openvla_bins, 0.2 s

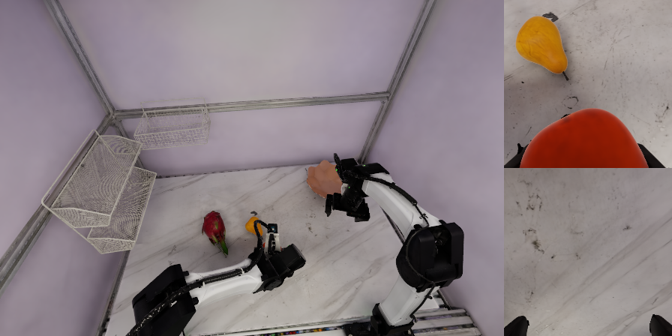R 328 174 809, 4 64 77, 97 17 -19, 92. L 69 295 781, 5 3 100, 100 2 -6, 71. Camera 869, -3 -70 -72

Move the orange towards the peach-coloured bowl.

142 127 127 125 129 127 255 147 129 135 131 130 130 140
